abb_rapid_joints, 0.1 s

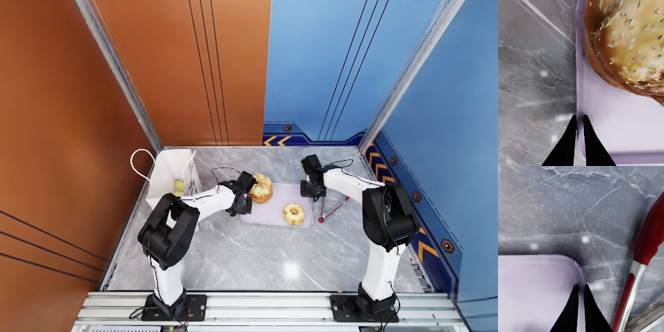R joints 17 117 81 -40 10 22, 424 -210 31, 29 -9 -95, -12 -99 6, 9. L joints -32 109 70 -34 -4 -26, 348 97 27, 28 -9 -95, -12 -99 6, 9. Camera -54 60 793, 64 1 -76, 1 -100 0
T_ROB_R: MoveAbsJ [16.9,116.7,81.1,-39.6,9.5,21.6], vmax, fine, tool0;
T_ROB_R: g_MoveTo 9.2;
T_ROB_L: MoveAbsJ [-32.4,109.3,70.4,-34.2,-4.4,-25.8], vmax, fine, tool0;
T_ROB_L: g_MoveTo 8.5;

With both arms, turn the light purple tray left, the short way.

T_ROB_R: MoveAbsJ [15.4,120.1,87.6,-36.9,4.8,13.1], vmax, fine, tool0;
T_ROB_R: g_MoveTo 0.0;
T_ROB_L: MoveAbsJ [-35.5,108.1,71.3,-35.8,-12.3,-34.9], vmax, fine, tool0;
T_ROB_L: g_MoveTo 0.0;
